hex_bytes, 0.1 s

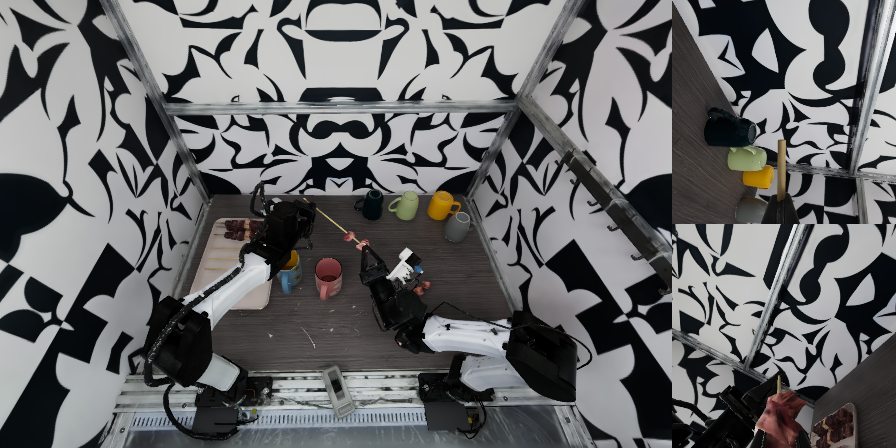R 88 627 408, -30 -18 93, 38 88 29, 17. L -64 630 566, 34 26 91, 18 -96 21, 3. Camera 909, 1 78 62, 100 -1 0

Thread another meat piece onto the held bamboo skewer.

80C7EF7FC80A807801DB57E27FE7FE7FE7EA806FFF
